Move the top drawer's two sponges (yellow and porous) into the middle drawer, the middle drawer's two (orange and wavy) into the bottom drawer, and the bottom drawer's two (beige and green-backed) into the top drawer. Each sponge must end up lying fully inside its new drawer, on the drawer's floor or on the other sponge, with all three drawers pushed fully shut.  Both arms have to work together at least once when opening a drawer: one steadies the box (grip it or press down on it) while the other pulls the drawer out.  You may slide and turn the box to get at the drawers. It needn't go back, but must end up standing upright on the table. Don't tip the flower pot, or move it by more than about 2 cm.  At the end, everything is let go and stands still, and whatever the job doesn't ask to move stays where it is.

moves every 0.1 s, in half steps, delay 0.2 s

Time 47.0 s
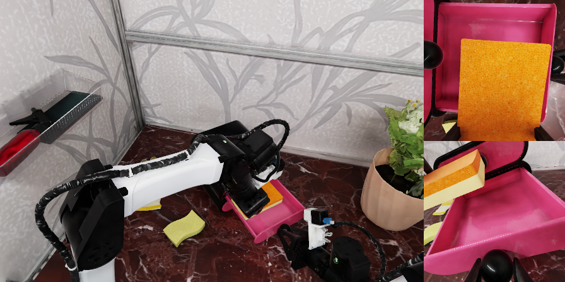C542 R548669349451524584585532541030 L522653357527593526554508416059

L469496443493506496500
L465502437492506494500
L452510422491506496500
L469502443493504496500
L480508445494504493500
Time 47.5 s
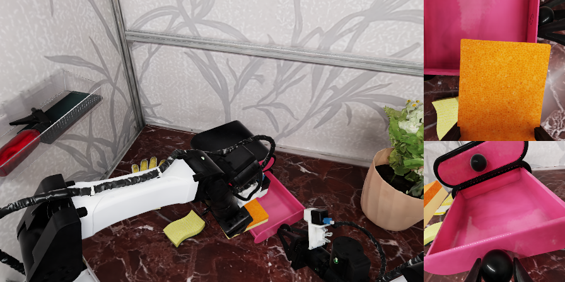C542 R548669349451524584585532541030 L511655345527594522551505414059

L479528442493502496500
L467546424491504498500
L476550426493502498500
L489550434496500495500
L496558443498498494500
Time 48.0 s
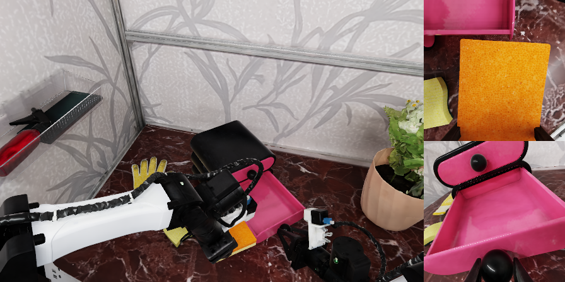C542 R548669349451524584585532541030 L504661332528594519548503412059

L503540466498496494500
L503542474500494494500
L506546479502492493500
L504544478503496495500
L505546488501496496500
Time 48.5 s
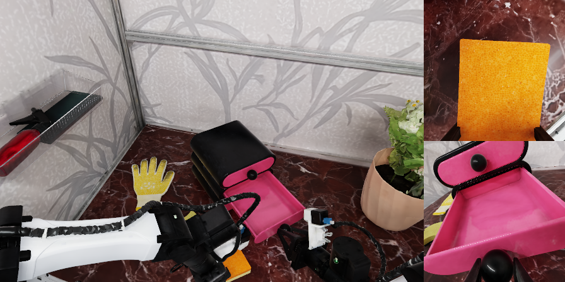C542 R548669349451524584585532541030 L502672323530594517547501412059

L513540502502494493500
L514542504503496495500
L511542503
L511536503
L509530504
